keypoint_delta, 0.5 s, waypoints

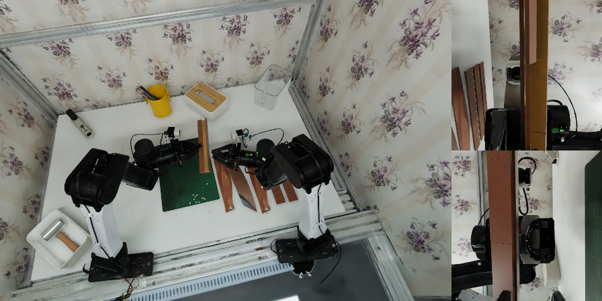R -47 753 425, -99 2 17, 1 100 -2, 25. L -108 741 449, 94 1 35, 1 -100 2, 4. Camera 877, -1 86 51, 100 1 0

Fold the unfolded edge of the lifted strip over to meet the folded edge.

R498492499500497501500506500 L500500500500505500500496500
